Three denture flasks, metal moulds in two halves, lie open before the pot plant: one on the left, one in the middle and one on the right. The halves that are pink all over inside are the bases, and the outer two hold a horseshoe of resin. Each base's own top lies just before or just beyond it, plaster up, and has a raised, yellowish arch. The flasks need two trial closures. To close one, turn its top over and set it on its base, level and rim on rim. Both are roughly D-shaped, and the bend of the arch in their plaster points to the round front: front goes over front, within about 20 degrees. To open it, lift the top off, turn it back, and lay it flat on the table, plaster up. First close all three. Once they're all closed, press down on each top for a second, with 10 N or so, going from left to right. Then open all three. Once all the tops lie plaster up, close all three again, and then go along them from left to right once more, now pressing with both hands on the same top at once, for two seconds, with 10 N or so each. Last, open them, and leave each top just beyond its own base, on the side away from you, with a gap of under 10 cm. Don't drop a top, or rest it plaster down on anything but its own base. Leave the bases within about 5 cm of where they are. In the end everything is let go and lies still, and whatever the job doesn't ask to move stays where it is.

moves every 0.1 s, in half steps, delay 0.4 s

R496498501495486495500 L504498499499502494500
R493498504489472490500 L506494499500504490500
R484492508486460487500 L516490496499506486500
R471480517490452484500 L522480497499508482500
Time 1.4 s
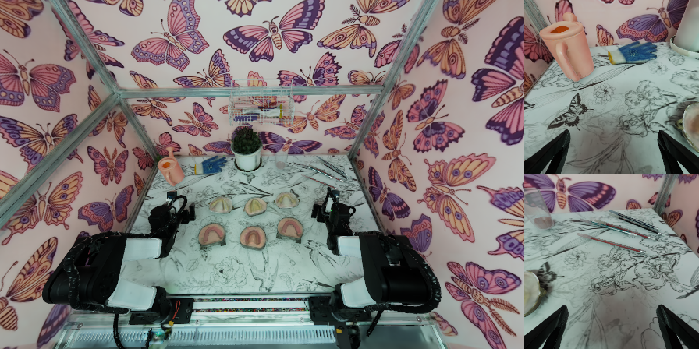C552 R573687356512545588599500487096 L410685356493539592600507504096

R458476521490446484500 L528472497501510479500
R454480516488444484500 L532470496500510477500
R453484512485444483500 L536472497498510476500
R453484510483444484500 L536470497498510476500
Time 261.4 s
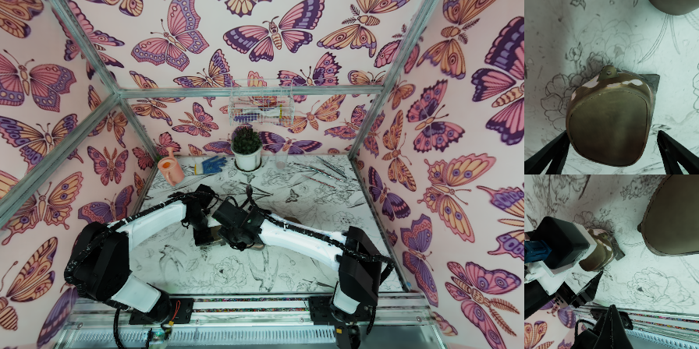C552 R470670310457588518576546455000 L445693324509600502527499404095

L500436523505474480500
L498450525506468474500
R490502511 L498462525505466472484
R481504521501502498500 L501466527505464470484
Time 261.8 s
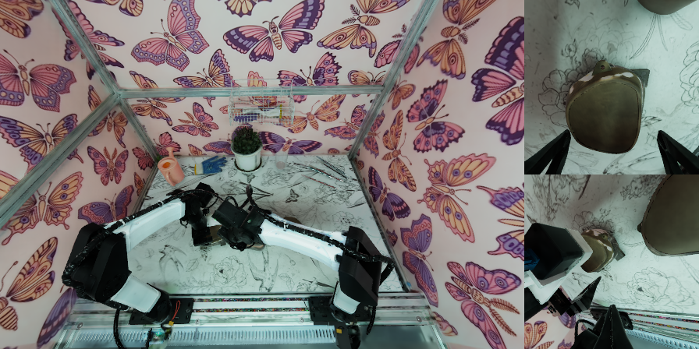C552 R470670310457588518576546455000 L444689322509600498528495404095

R458512539 L500474525505464470467
R439522552503502495500 L500482523505464470475
R434544558502500493500 L500488523505466470463
R442554558504500491500 L503488530510470473475
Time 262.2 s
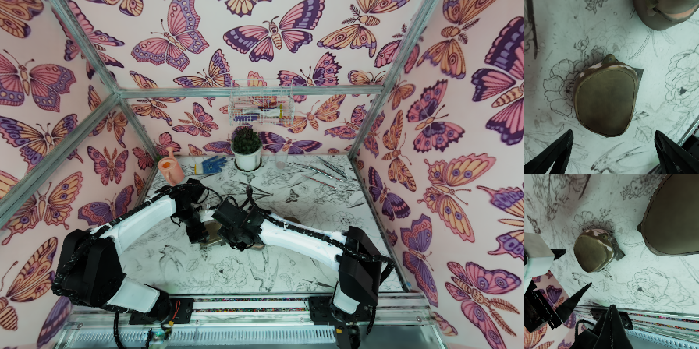C552 R469669310457588518576547455000 L442684322520598496542488410084

R455548552504502491500 L505488536513474476486
R465544548504502493500 L507488537513478478476
R473542542507502494500 L506488540514480482477
R481544538506502492500 L506488540515482484488
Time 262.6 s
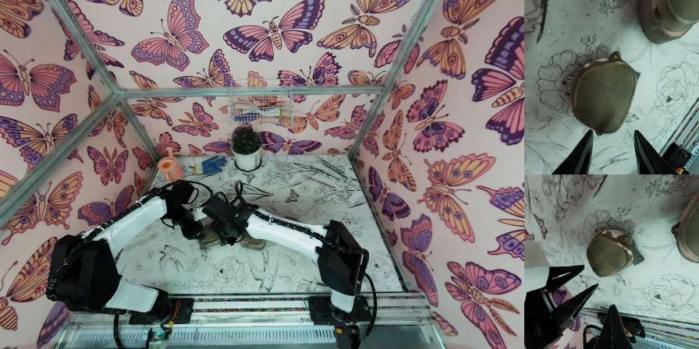C552 R460671315456588518576547455000 L441684320533594495555477420039

R484544535504504493500 L503488538516486488500
R485536533505504495500 L503486538516488490500
R489530530505504497500 L501490539516490492493
R492528527505502497500 L501496537517494494493
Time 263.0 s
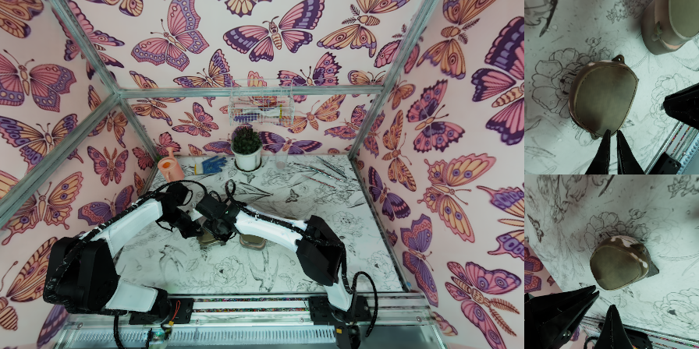C552 R454677319458589518577546456000 L441685320542591497561469427008

R494532524505502497500 L501500537517494496500
R496536524505502495500 L501504537518496498500
R497540521505502495500 L499504537518496498500
R499538521502504493500 L500498539518496499500
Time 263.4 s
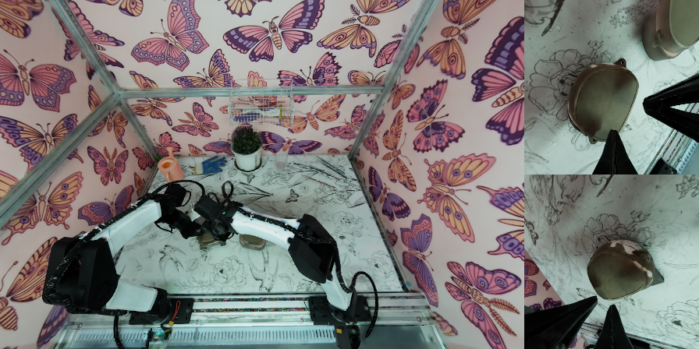C552 R452680321459589519578545456000 L441686320546589498564466431000

R502536518502504493500 L500494539516496500500
R504534516502502491500 L500490539516498500500
R504532516502502493500 L499490535516498500500
R506532515502502493500 L499490535516498500500
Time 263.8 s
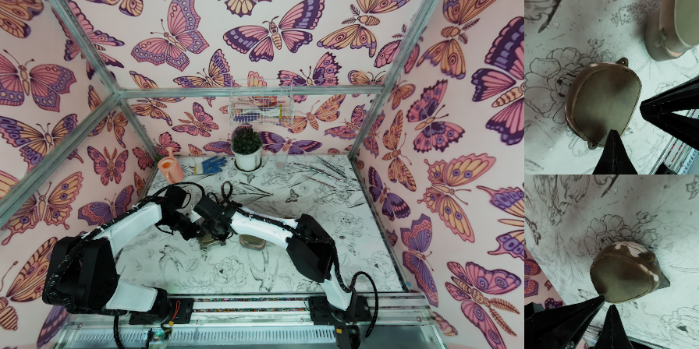C552 R451681322457588520577547457000 L441688320547588499564465431000

R506532515502504493500 L499490535516498500500
R505528513500502494500 L498490532513498501500
R507520511500502494500 L498492523510498500500
R504508507 L498492517506498500500
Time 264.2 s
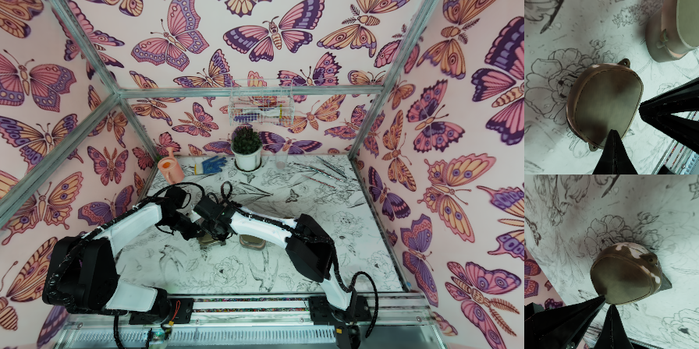C552 R451682322457588520577547457000 L441688321548588500564466431000

L499492513
R500494500 L500492508
R498494499 L499496504
R500494498
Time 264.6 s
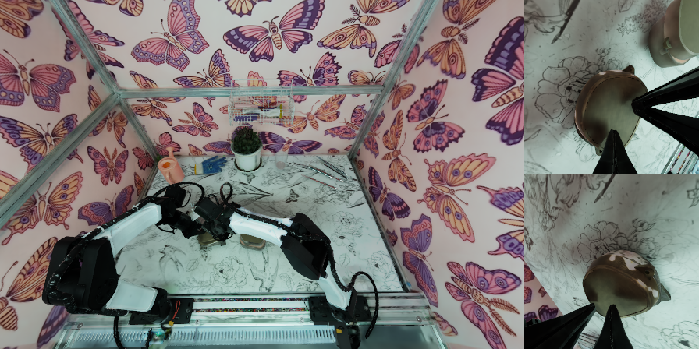C552 R451686323461589521578545456000 L441688323548588504565468430000

R498494499
R498494499
R498494499
R498496499
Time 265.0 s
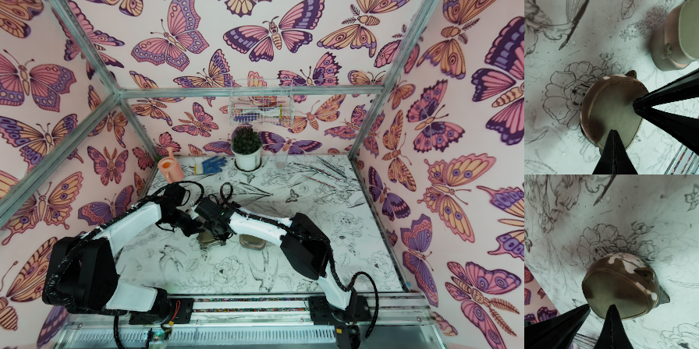C552 R452686324461590521578544457000 L441687325548587506565470430000

hold
hold
R501506498 L503508497
R505514497 L507516496500502502500
R505520497 L507522496
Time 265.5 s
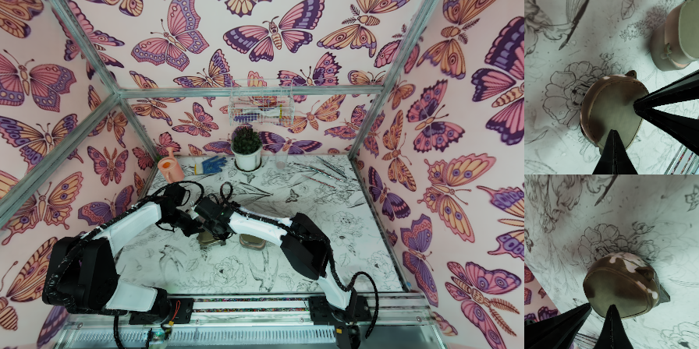C552 R451686324461590522578545457000 L441687325548588506565470430000

R505526497 L504528493
R512540491497500495500 L500534485494502501500
R517550487494500491500 L499534480490502502500
R523558486493500487500 L497534480489502505500
R522554488493500489500 L497532480489502505500
R523554486493500487500 L497532478488502503500
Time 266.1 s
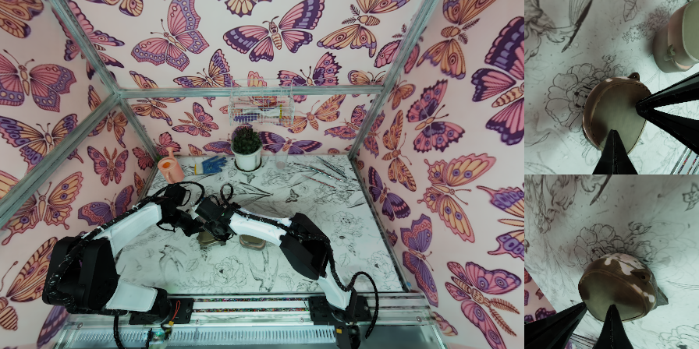C552 R452688324461590521579544456000 L442688326548588508565471430000

R529562483490500484500 L499532478488502503500
R532568480489500482500 L499532478488502503500
R536574479489500480500 L499530478488502503500
R538578478486500479500 L498532476488502503500
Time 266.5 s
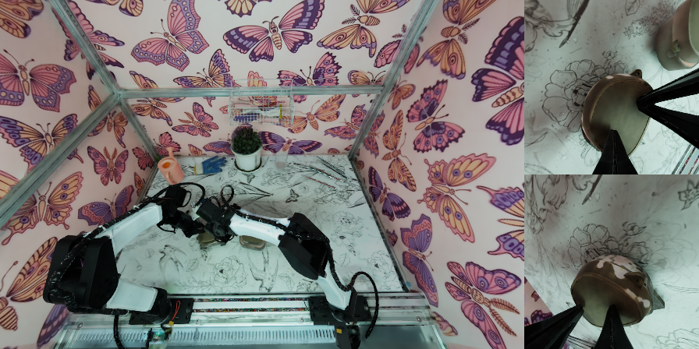C552 R453690323462590521579543456000 L441689325547588507566471430000

R541584475486500477500 L498534476488502503500
R545588474485500475500 L496536474487502505500
R547592472485500475500 L495536472487502505500
R547592472485500475500 L495536472487502505500
R547592472485500475500 L495536472487502505500
R548592471485500473500 L495536472487502505500
R550592471483500473500 L495536472487502505500
R550592471483500473500 L495536472487502505500
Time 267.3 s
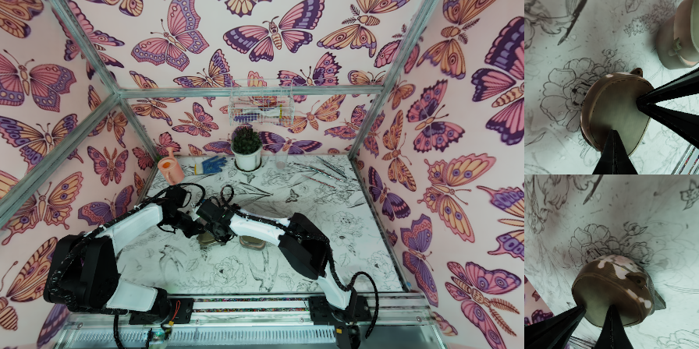C552 R452690323462590521579543456000 L441690325547588507566471430000

R550592471483500473500 L495536472487502505500
R550592471483500473500 L495536472487502505500
R550592471483500473500 L495536472487502505500
R552598468483500471500 L495540470485502506500
R556602467482500469500 L494544467483502506500
R560606466482500468500 L491546463481502507500
R561612464481500466500 L490550461480502509500
R563614464479500466500 L490552459480502509500
R561612464481500466500 L490550459480502509500
R561612464481500466500 L492550459479502507500
R561612464481500466500 L492550459479502507500
R562612466481500466500 L492550459479502507500
R562612466481500466500 L490550459479502507500
R562612466481500466500 L490550459479502507500
R561612464481500466500 L490552459480502509500
R561612464481500466500 L492552459480502509500
R561612464481500466500 L492550459480502509500
R562612466481500466500 L492550459479502507500
R562612466481500466500 L492550459479502507500
R562612466481500466500 L492550459479502507500
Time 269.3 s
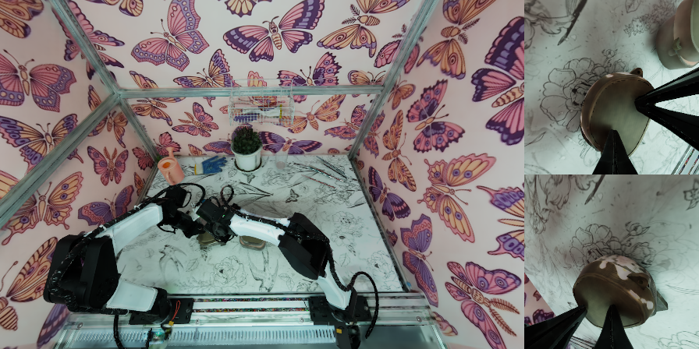C552 R452690323461590521578544456000 L441690325547588507566471430000

R562612466481500466500 L492550459479502507500
R561612464481500466500 L490550459479502507500
R561612464481500466500 L490550459480502509500
R561612464481500466500 L490552459480502509500
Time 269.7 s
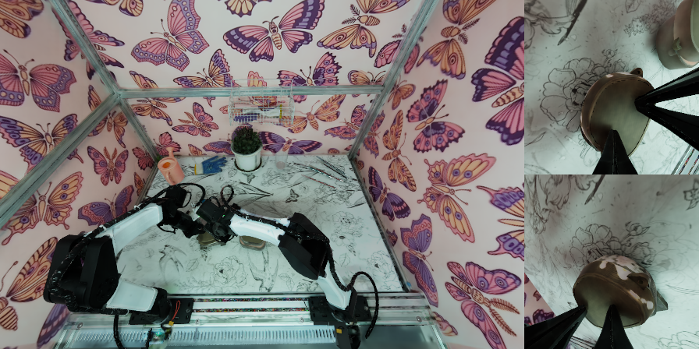C552 R452690323461590521578544456000 L441690325547588507566471430000

R562612466481500466500 L492550459480502509500
R562612466481500466500 L492550459479502507500
R562612466481500466500 L492550459479502507500
R561612464481500466500 L492550459479502507500
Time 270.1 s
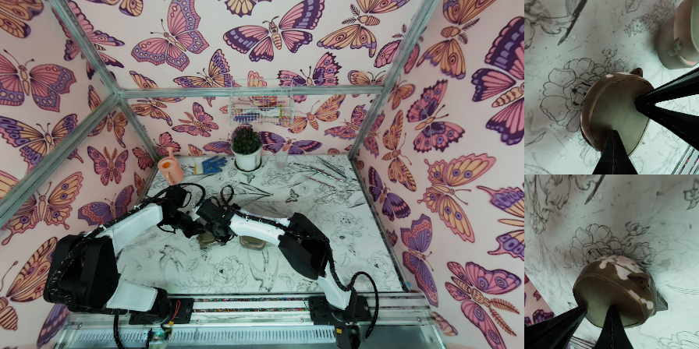C552 R452690323461590521578544456000 L441690325547588507566471430000

R561612464481500466500 L490550459479502507500
R562612466481500466500 L490550459479502507500
R562612466481500466500 L490550459480502509500
R562612466481500466500 L492550459480502509500
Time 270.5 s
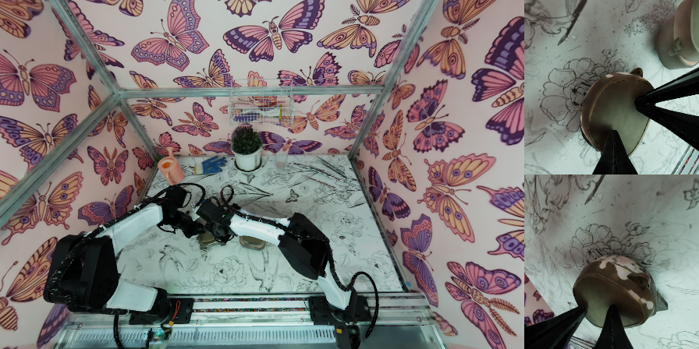C552 R452690323461590521578544456000 L441690325547588507566471430000

R561612464481500466500 L492552459480502509500
R561612464481500466500 L492550459479502507500
R561612464481500466500 L492550459479502507500
R547586474485500475500 L496540468485502506500
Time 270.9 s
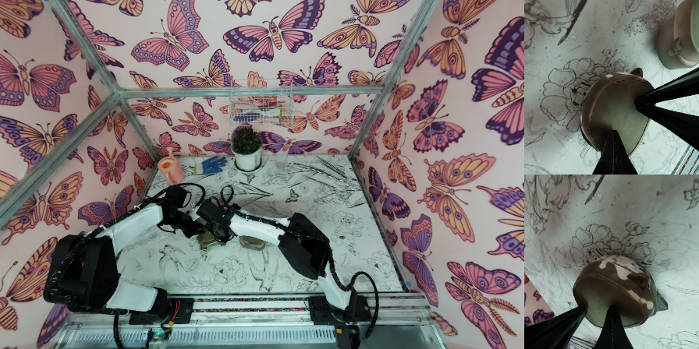C552 R452690323461590521578544456000 L441690325547588507566471430000

R532560482489500482500 L498532476488502503500
R527554485490500486500 L499528480490502502500
R518528489494500491500 L503516487494502501500
R505502495498500499500 L504504493498502499500
R500486498500500502500 L508498498500502498500
R502472500 L508482498
R504456501 L510468498
R525436500 L532446496
R549422498 L553436491
R575424496 L575444485
R591432494 L581460484
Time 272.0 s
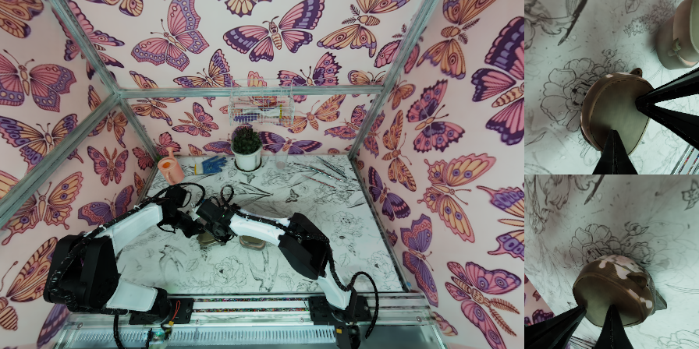C552 R452689323462590521579543456000 L441689325547588507566471430000

R586456489 L572476484494496500500
R585474485 L573486488494494501500
R584486483 L577490495496492501500
R581488484497496503500 L574492500498492500500
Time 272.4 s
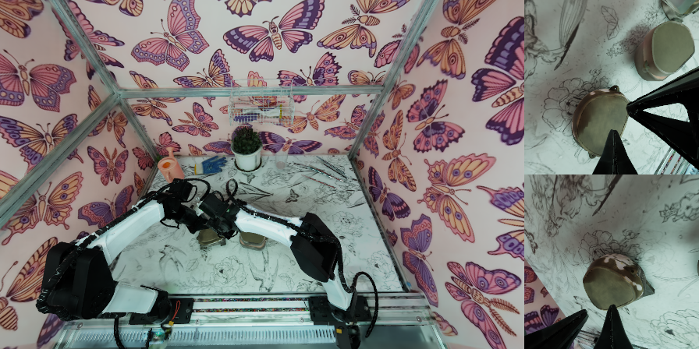C552 R459680324462590523578544456000 L450679325548587508563472427000

R577486487500496506500 L578502505498492500500
R575488487500494508500 L580514507498492500500
R571494486500494508500 L578520507499494502500
R559502489500494508500 L570526509500494502500
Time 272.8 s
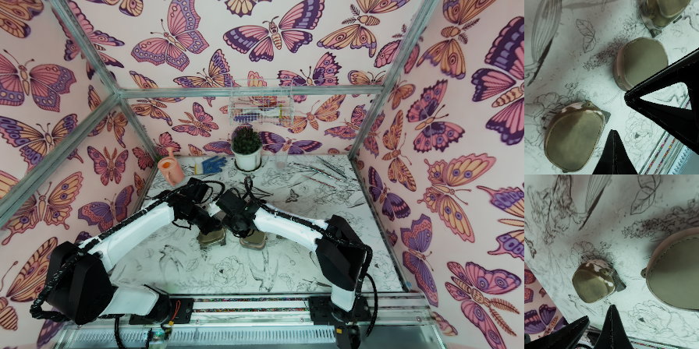C552 R473677323464591522578542455000 L463676322548588505562470427000

R543506491502494508500 L557526514502492500500
R533510492502494508500 L547528515502494500500
R525508492502494508500 L540526513
R519502495502496510500 L536524512
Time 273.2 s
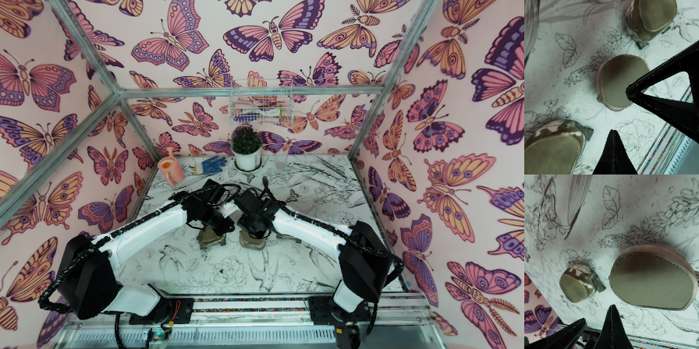C552 R486677322464591522578542454000 L475676320548588504562469428000

R511496495502496510500 L528518512
R505498495502496510500 L521518511
R502502493502496508500 L517520510
R504506493500496508500 L517526508
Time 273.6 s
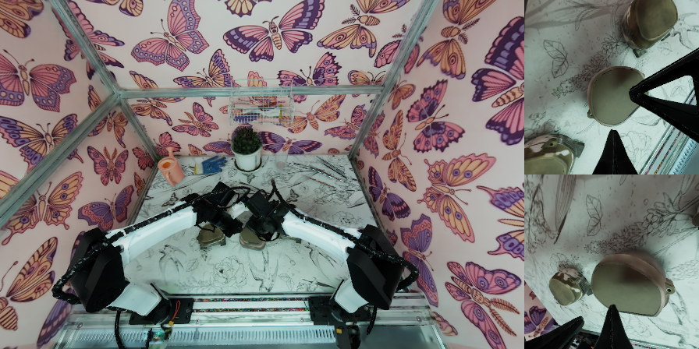C552 R493681322465591521579541455000 L481679321547588505564469430000

R505508495500498508500 L516530504
R505508495500498508500 L515536502
R503504495502498508500 L511534501
R499498494502496508500 L506532499
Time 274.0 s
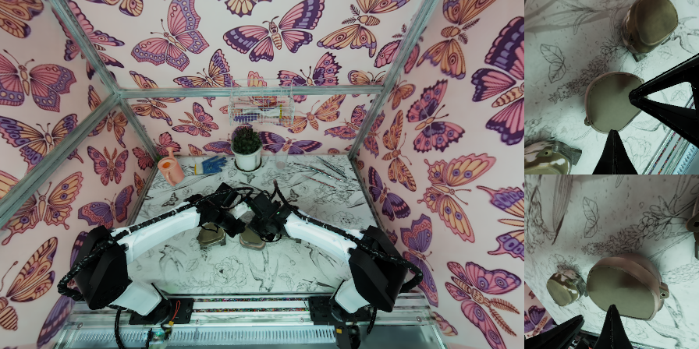C552 R494682322464591521579542455000 L483680322548588506564469430000

R499494494502498508500 L503530495
R499492494502498508500 L500528494
R499492494500498508500 L500530494
R500492494500498506500 L500528494
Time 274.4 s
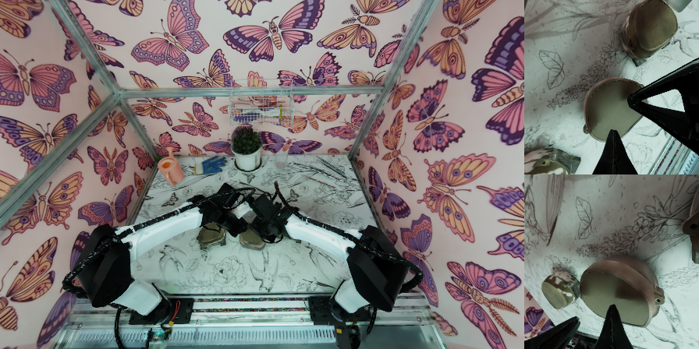C552 R495684322464591521579542455000 L485681323549587507564470429000

R499492496500498506500 L500524494
R499496496 L501514498
L500504500
L500500502
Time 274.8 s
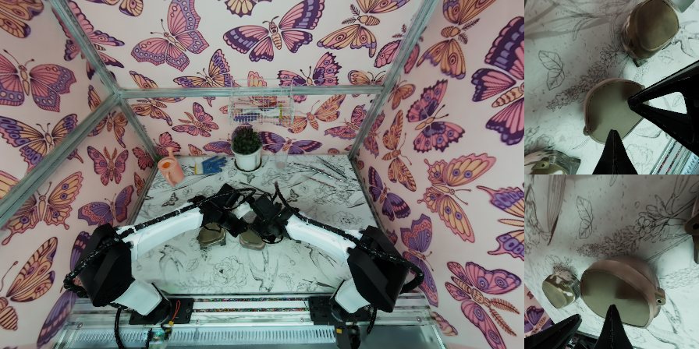C552 R495684321463590521579543456000 L485682323549587507564470429000

hold
hold
hold
R504508501 L504510499
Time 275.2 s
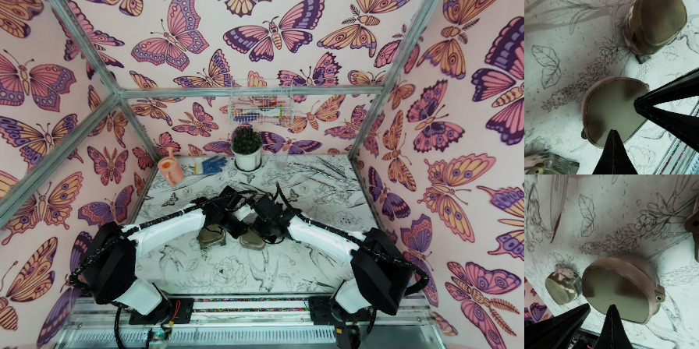C552 R495683321461589521578545456000 L485684322548588506564470429000

R509518502 L508520498
R509522502 L508524498
R504522501 L504522499
R507526494497500497500 L495524497497498503500
R512534489494500491500 L489528490494498508500
